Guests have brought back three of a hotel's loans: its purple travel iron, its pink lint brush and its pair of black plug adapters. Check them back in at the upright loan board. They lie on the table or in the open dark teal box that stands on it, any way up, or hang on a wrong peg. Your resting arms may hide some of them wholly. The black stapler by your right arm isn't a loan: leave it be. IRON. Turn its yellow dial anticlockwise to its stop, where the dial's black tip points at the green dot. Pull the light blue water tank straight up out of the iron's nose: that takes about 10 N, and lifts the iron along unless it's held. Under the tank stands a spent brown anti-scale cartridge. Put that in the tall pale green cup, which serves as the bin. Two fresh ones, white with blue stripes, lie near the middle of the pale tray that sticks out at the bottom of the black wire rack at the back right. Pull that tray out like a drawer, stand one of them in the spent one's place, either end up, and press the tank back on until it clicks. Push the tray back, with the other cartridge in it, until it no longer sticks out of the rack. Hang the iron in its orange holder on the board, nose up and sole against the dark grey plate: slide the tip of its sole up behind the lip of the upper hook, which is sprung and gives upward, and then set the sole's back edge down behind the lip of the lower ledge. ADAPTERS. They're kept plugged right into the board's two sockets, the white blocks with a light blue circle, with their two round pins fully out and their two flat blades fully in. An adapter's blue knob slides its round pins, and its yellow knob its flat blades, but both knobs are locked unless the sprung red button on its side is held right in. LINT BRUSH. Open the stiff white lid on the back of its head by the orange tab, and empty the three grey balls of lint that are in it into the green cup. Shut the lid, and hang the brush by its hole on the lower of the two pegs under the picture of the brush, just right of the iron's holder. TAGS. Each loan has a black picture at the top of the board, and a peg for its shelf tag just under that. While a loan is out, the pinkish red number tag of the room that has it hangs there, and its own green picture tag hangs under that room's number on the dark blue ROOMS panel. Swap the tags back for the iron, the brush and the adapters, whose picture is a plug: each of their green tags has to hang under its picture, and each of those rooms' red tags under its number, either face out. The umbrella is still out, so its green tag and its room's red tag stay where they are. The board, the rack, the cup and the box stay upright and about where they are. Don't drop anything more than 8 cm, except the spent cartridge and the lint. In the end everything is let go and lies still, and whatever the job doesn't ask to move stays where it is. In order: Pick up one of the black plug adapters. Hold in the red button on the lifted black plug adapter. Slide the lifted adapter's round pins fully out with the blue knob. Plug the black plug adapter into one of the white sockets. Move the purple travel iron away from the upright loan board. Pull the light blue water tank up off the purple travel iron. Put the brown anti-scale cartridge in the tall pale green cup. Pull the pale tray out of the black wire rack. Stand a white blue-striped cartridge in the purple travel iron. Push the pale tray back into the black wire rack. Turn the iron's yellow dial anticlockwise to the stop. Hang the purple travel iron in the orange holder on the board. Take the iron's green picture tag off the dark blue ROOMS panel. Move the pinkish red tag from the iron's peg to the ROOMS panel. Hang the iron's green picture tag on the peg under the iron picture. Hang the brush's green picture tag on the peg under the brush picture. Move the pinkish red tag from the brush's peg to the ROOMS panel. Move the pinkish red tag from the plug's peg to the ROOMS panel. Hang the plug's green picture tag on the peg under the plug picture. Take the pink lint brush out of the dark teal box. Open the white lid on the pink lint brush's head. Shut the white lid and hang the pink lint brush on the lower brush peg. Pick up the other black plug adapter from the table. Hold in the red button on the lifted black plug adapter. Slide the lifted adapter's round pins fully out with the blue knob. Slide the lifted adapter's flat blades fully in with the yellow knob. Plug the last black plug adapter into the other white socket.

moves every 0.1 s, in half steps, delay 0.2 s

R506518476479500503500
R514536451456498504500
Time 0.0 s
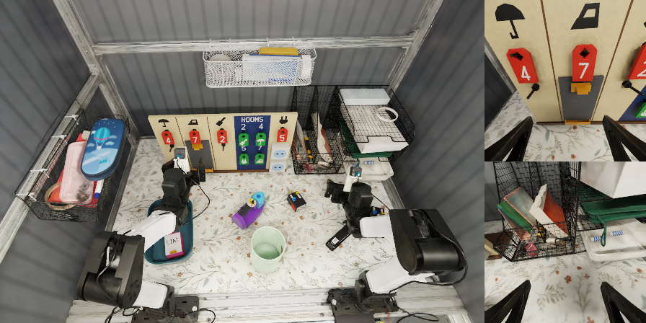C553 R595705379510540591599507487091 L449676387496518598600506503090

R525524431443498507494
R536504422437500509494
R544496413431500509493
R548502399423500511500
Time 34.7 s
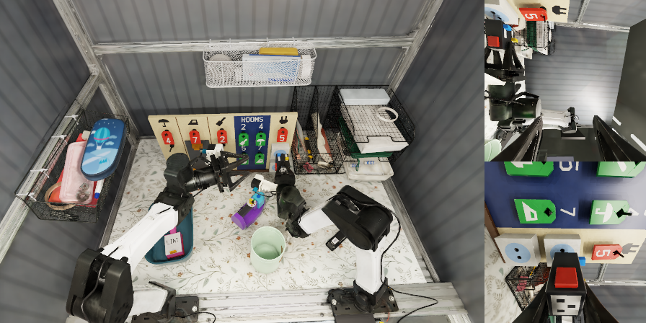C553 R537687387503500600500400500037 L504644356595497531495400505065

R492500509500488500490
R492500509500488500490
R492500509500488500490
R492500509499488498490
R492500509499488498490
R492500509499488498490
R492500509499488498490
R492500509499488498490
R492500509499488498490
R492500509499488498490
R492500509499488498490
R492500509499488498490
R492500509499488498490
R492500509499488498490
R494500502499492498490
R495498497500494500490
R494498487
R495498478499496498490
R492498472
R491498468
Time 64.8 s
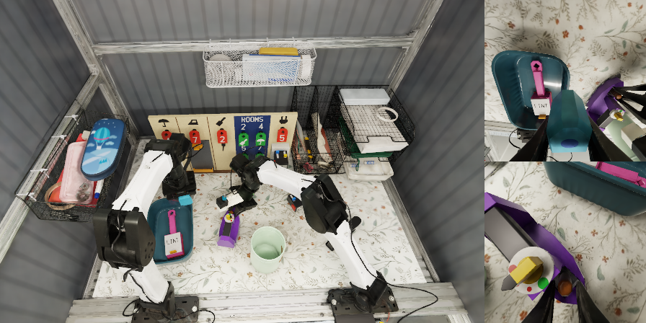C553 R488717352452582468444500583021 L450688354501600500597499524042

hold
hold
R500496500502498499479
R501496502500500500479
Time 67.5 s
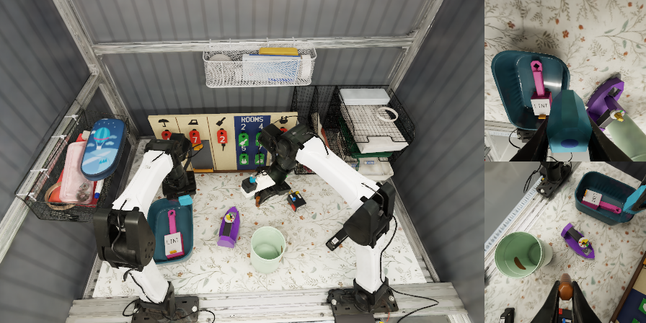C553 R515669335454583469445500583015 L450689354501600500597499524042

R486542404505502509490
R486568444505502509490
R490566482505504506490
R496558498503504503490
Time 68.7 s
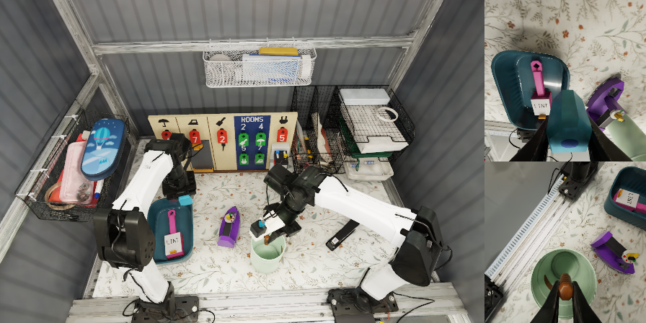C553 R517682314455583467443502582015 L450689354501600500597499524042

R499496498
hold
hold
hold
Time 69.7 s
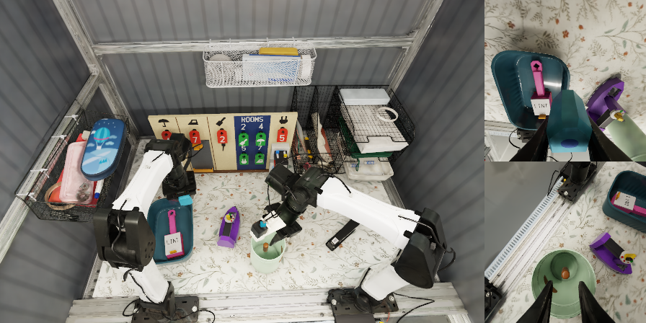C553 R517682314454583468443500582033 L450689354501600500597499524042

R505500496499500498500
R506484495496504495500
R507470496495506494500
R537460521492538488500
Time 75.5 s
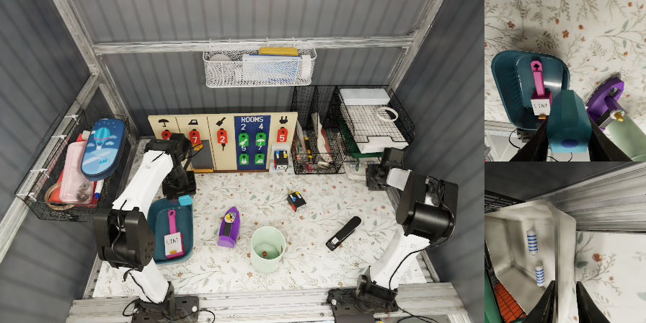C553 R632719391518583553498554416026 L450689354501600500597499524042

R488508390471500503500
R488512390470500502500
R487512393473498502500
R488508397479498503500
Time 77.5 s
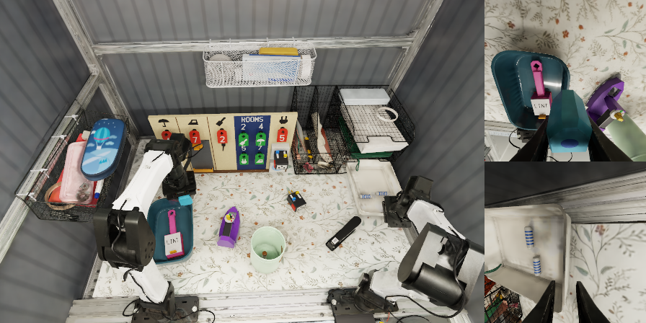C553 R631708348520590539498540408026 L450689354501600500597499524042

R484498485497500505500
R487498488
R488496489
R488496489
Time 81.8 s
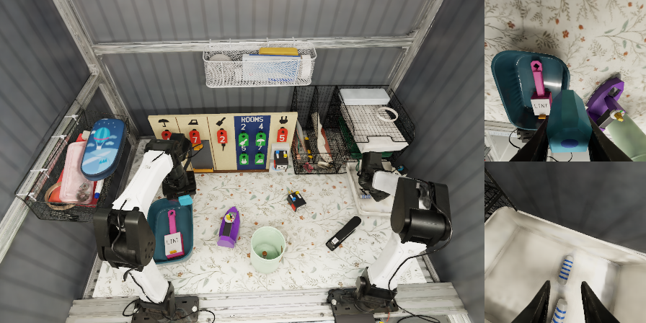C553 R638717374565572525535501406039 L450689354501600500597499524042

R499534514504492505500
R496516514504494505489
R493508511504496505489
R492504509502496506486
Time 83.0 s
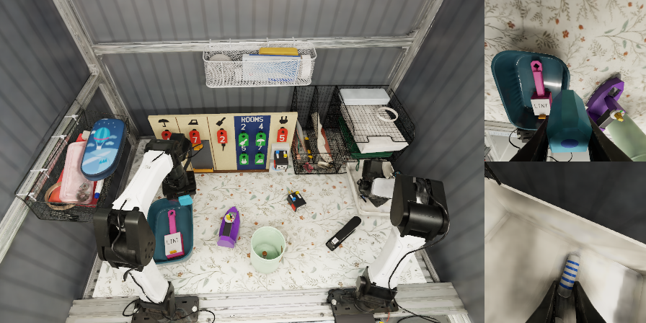C553 R639724375562574528540501408015 L450689354501600500597499524042

R501496502502500499486
R501498502502500499486
R500498500500500500490
R499500496497500500490
R498486488493500501490
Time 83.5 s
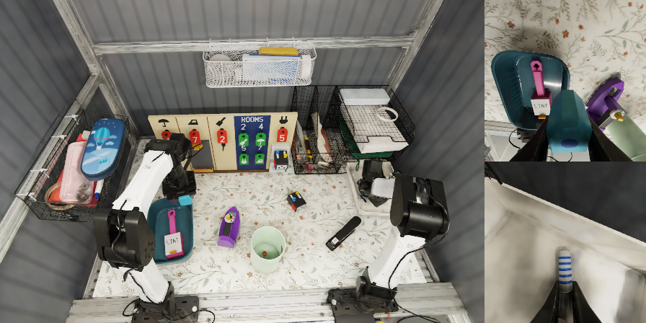C553 R639724375562574528540502408015 L450689354501600500597499524042

R497472484491500502490
R496440485491500502490
R494408487493500504490
R474388494502498509490
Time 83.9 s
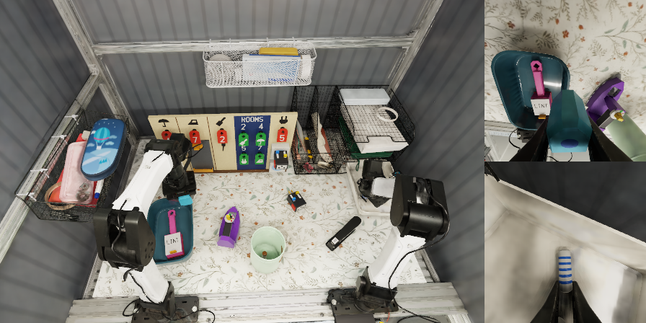C553 R638724373561575525540498408015 L450689354501600500597499524042

R452388493507496518490
R401422479507490533490
R358454471506484547490
R330474464503480556490
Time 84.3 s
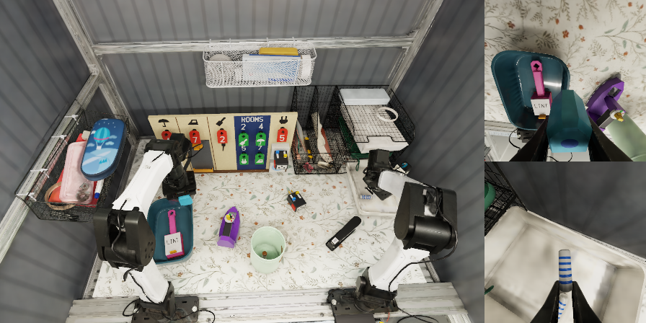C553 R634707374556577530542505409015 L450689354501600500597499524042

R323484456500480558490
R325492449492484559490
R327494445488484560490
R327492448485486560490
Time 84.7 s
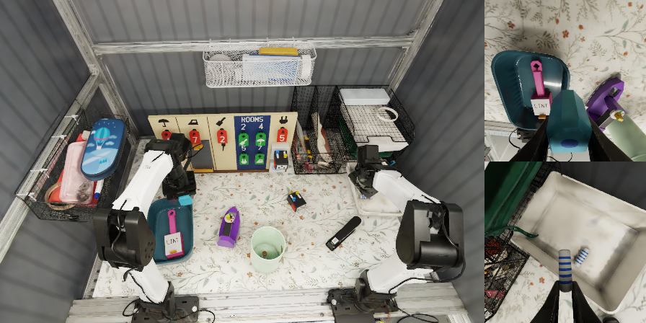C553 R608702372531587540551520416015 L450689354501600500597499524042

R328482452484488561490
R327474458481490561490
R329468462480490559490
R330472461473490557490
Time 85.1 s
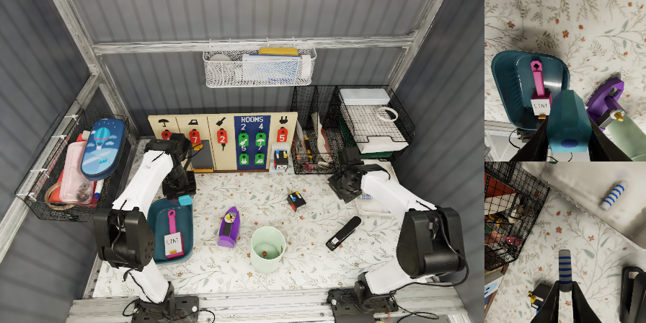C553 R581702367502594534552529420015 L450689354501600500597499524042

R330482458464490557490
R332490454457490552490
R332488451453490550490
R334486450451490547490
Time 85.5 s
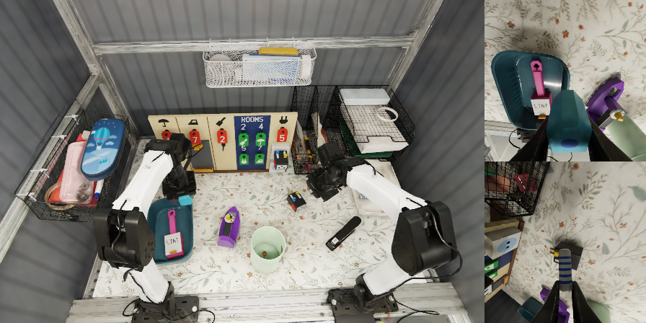C553 R555699364474594523551533420015 L450689354501600500597499524042

R335484448447492545490
R338484446441492539490
R341484443439492536490
R344484441437490530490
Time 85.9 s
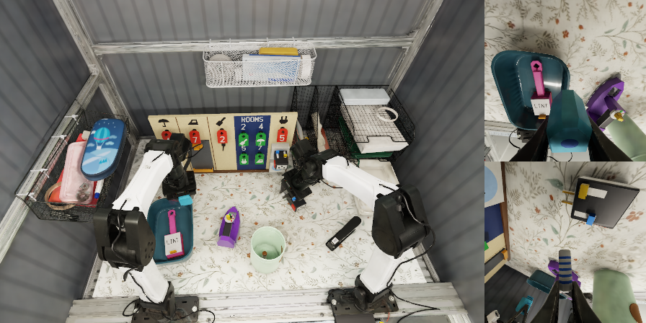C553 R529699360454589501550527418015 L450689354501600500597499524042

R349486437434490524490
R354488443439490521490
R361490448442490518490
R396510458455492512490
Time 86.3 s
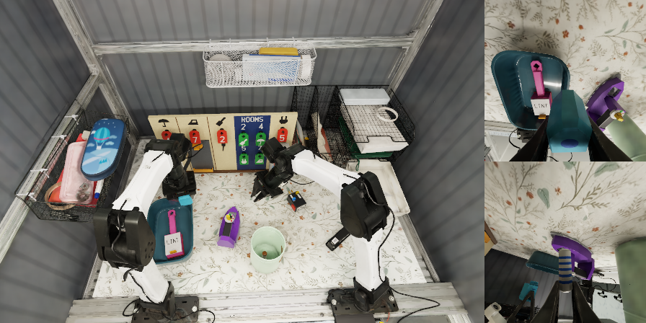C553 R502699357443578477554514417015 L450689354501600500597499524042

R427528470468494509490
R471540469476498502490
R495542475480500498490
R502524480486500499490
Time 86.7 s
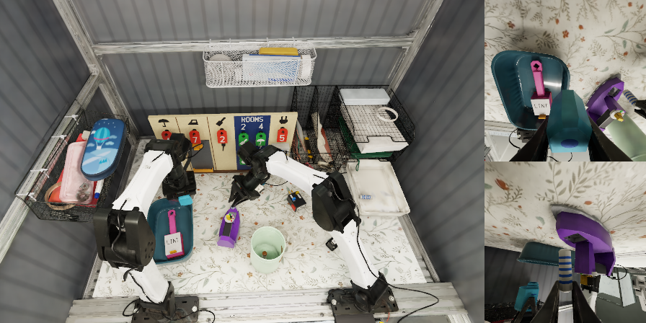C553 R488705354440571463557505418015 L450689354501600500597499524042

R500514482487500500490
R501508483489500499490
R503506482489500499490
R503506482487500498490
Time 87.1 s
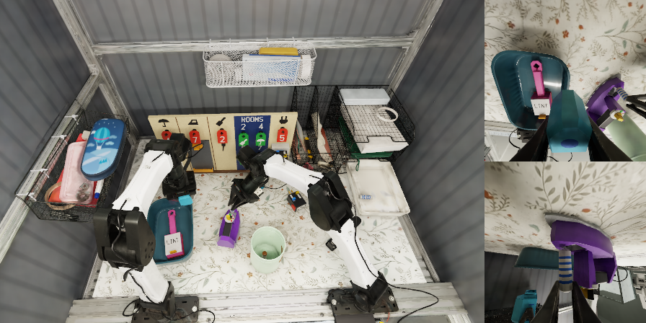C553 R488707354440571463556505418015 L450689354501600500597499524042

R504506480487498498490
R503504482489498499490
R503502485492500499490
R502498490
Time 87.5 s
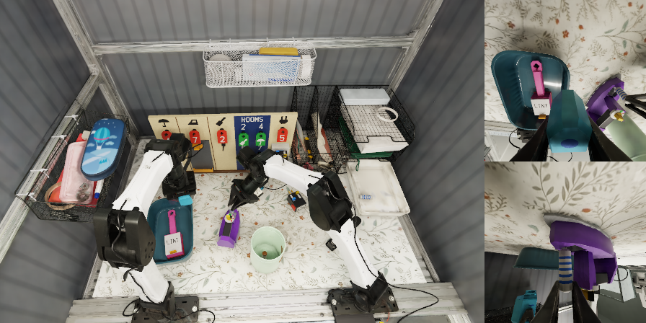C553 R488708353440570461556503418015 L450689354501600500597499524042

R502498493
R500494497
R499494498
R499494498
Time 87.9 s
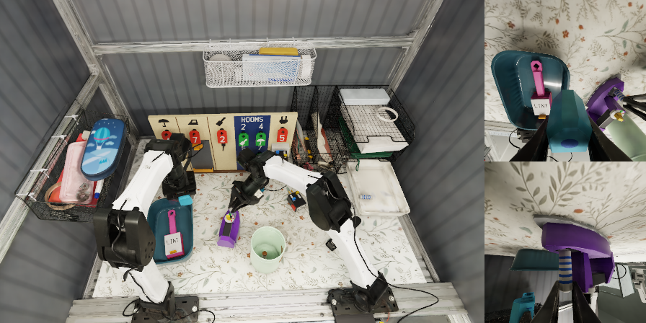C553 R488708352440569459556500417015 L450689354501600500597499524042

R500494500
R500494500
R500494500
R500496500
R500496500
R500494500
R498494501
R500494503
R498492501497498503490
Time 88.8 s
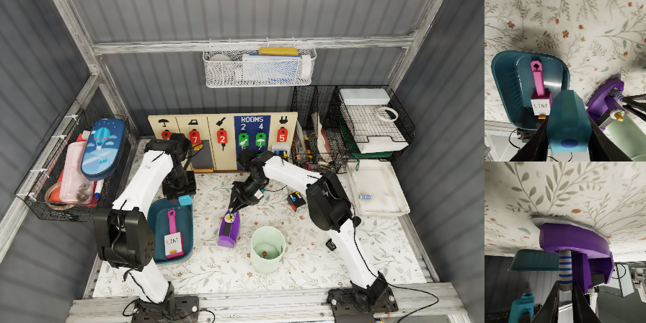C553 R488709351440569459556499417015 L450689354501600500597499524042

R499492498491496505490
R497500500491496505490
R495516507492496506490
R500534506493498501490
R501542504493498498490
R501536504
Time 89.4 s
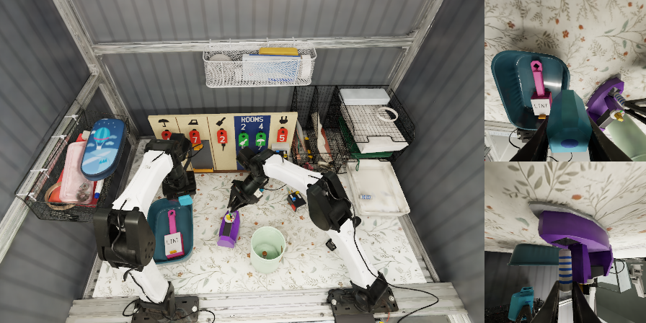C553 R487707350439566456558499418015 L450689354501600500597499524042

R502528506
R502524506
R502524506
R501524504
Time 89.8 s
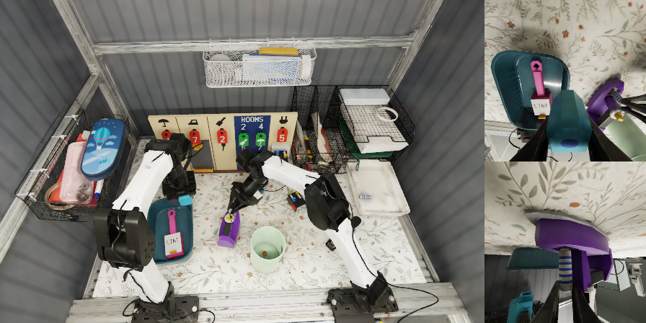C553 R487708350440566455558498418015 L450689354501600500597499524042

R501524504
R501520504
R501512507
R501500507
R500498503
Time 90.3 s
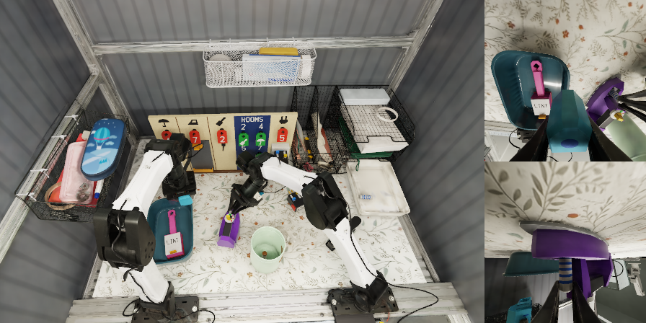C553 R488711350440566454558496419015 L450689354501600500597499524042

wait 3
R501496502500500503490
R503494503500500506490
R502502506
R502512506
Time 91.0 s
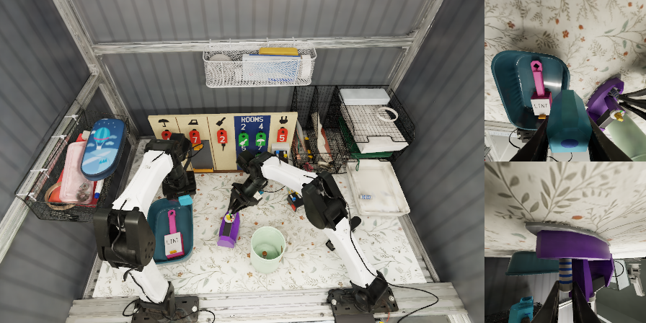C553 R487711351440565454558497419015 L450689354501600500597499524042

R501518502
R502526499500500500490
R502526496
R502522499
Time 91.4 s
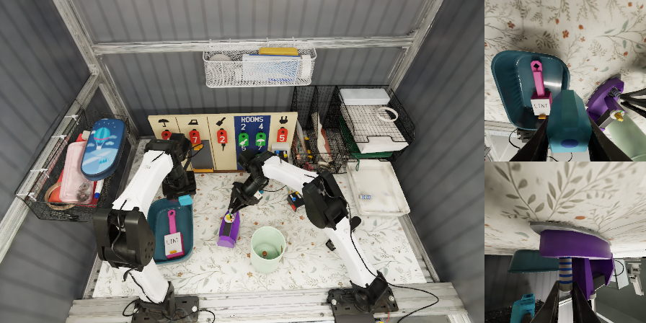C553 R488711352439564454558498419015 L450689354501600500597499524042

R500518500
R500518500
R500518500
R500518500
R501518502
R501514502
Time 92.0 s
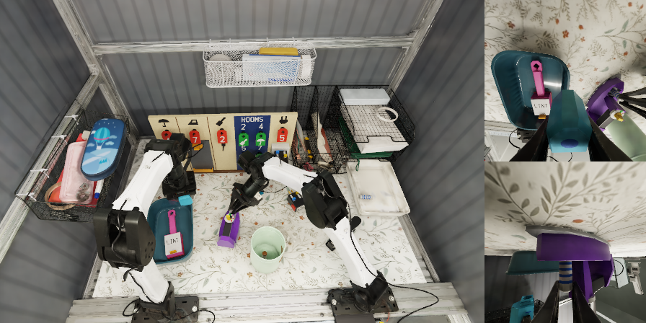C553 R488712351438563453558497419015 L450689354501600500597499524042

R501506502
hold
hold
hold
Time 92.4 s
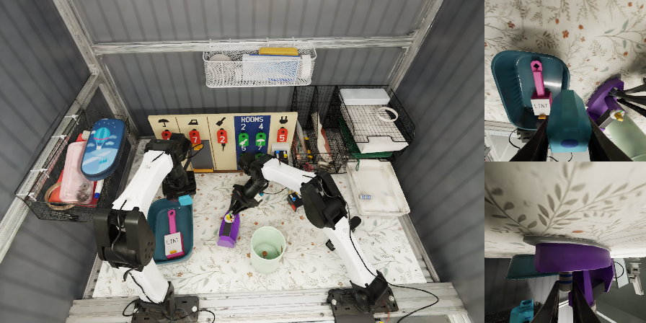C553 R488714351438564453558497419015 L450689354501600500597499524042

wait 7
R501496502502500499514
R501496502502500499510
R501496502500500500508
R496492498
R495490497
R495490497
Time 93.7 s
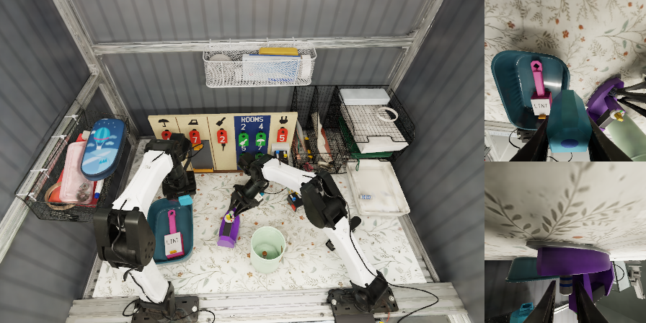C553 R489715352440566455558497419024 L450689354501600500597499524042

R496490498
R496490498
R497492497
R499494496497500500500
R503484495
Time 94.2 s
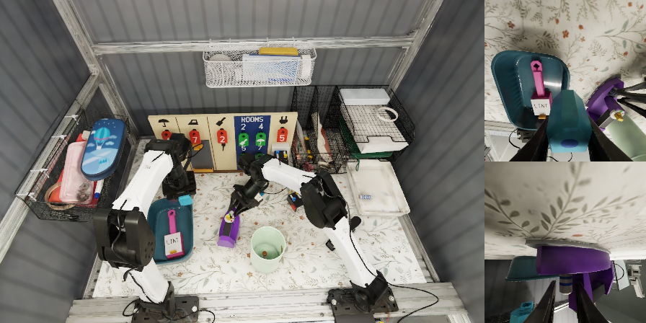C553 R488715352439565454558497419024 L450689354501600500597499524042

R506476495495500497500
R508452501
R508430504
R506434510501500502500
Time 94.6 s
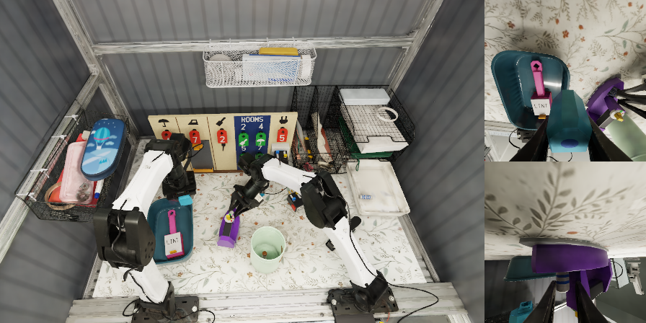C553 R489713351440564452558494419024 L450689354501600500597499524042

R506444510504500502500
R505462506
R504476502
R506484500
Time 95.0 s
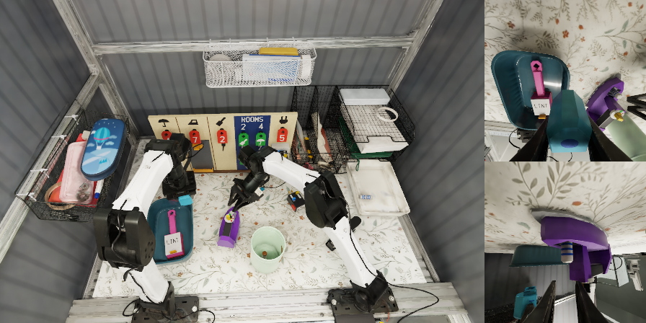C553 R488705353439564453558496419024 L450689354501600500597499524042

R504484502
R503484503
R503486503
R501490504
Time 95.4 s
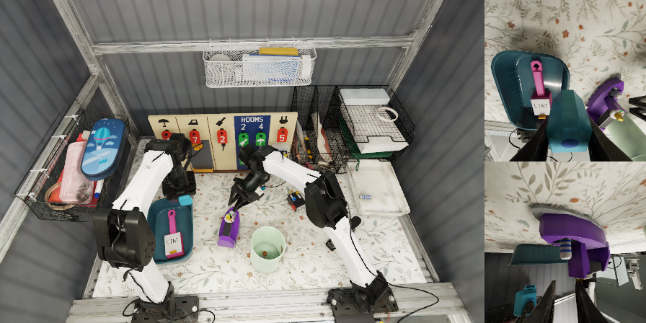C553 R489705352439564453558495419024 L450689354501600500597499524042

R501494504
hold
hold
R500504500
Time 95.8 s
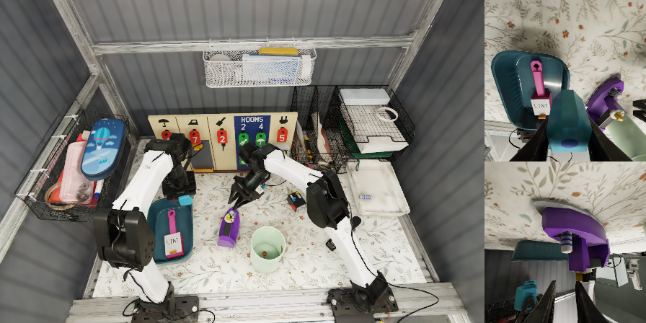C553 R489703353439564454558497419024 L450689354501600500597499524042

R500504500
R500504500
R500504500
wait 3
R513502502506504498500 L514496498497504500490
R525502505513508497500 L530490498496508501490
R554498496519512492500 L571484503496522501490
R573492496522516489500 L609480507497534500490
R593488492527520485500 L639494506500542500490
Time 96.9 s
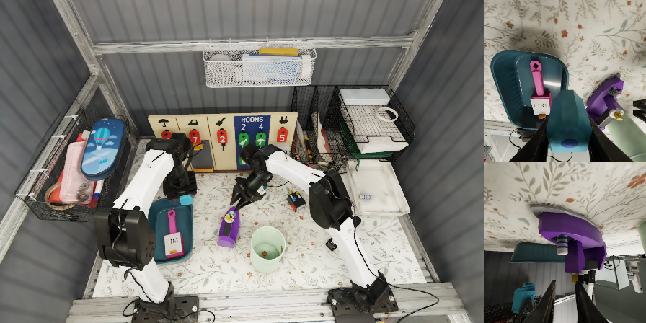C553 R493703351440567457557498418024 L453688355501600499598499520042

R604490490527524482500 L646510499500544500490
R622494480529526478494 L638532490500540500490
R634496478529528475494 L630546489502536499490
R641498475530528474495 L593558495504524499490
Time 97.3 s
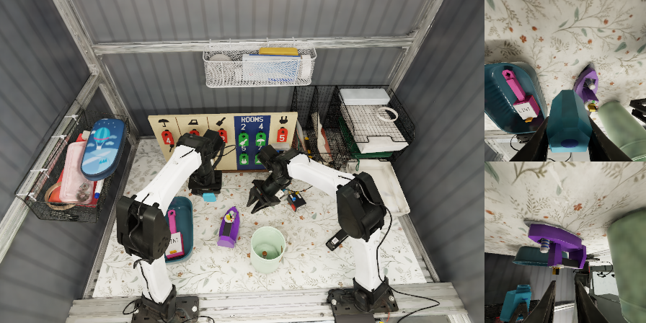C553 R511699346442576471548504413022 L477689355501600499600499494042

R645498476532528473500 L561564503506514498490
R645504476531526471500 L525562502502504499490
R647506475529526470500 L508560501
R650510475529524470495 L504540499498498501490
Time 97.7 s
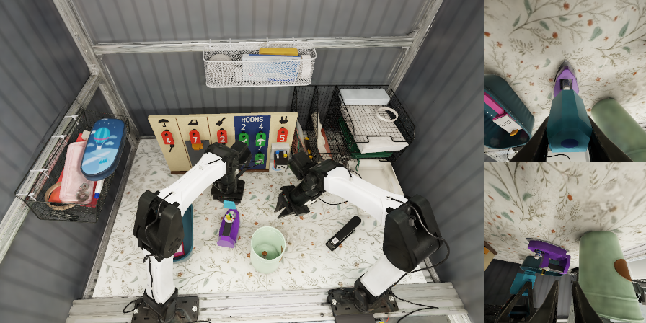C553 R534695339449586492536513407017 L488697352501600499598498482042

R651514471529522470495 L503524497
R653518473530520467495 L503510500
R651522474528518468500 L502508499
R649528481530516467500 L502508499
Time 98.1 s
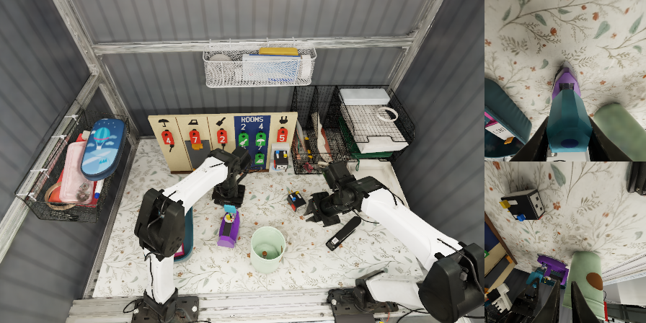C553 R558693335459590516523527406012 L488701352501600498598499482042

R649532486531516468500 L500506497
R643536492529514470500 L502506496
R636538500529514470500 L500506497
R623538511531510471500 L500504497
